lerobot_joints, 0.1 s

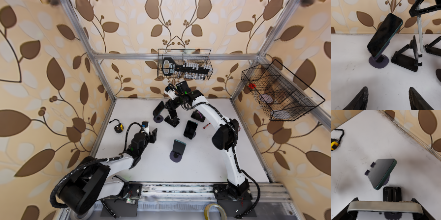R joints 30 135 135 -49 -17 -10, 493 45 195, 39 59 -71, 77 -63 -10, 70. L joints -27 77 16 41 -8 -12, 332 158 122, 90 -32 -31, -28 -95 16, 55. Camera -58 64 798, 64 1 -77, 1 -100 0
{"right_j1.pos": 29.9, "right_j2.pos": 135.0, "right_j3.pos": 135.3, "right_j4.pos": -49.3, "right_j5.pos": -17.2, "right_j6.pos": -10.4, "right_grip.pos": 75, "left_j1.pos": -27.0, "left_j2.pos": 77.1, "left_j3.pos": 16.4, "left_j4.pos": 41.3, "left_j5.pos": -8.0, "left_j6.pos": -11.7, "left_grip.pos": 59}

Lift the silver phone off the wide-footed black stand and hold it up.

{"right_j1.pos": 28.1, "right_j2.pos": 123.6, "right_j3.pos": 123.9, "right_j4.pos": -39.0, "right_j5.pos": -25.4, "right_j6.pos": 0.9, "right_grip.pos": 60, "left_j1.pos": -34.6, "left_j2.pos": 81.4, "left_j3.pos": 19.7, "left_j4.pos": 55.9, "left_j5.pos": -5.4, "left_j6.pos": -14.9, "left_grip.pos": 42}
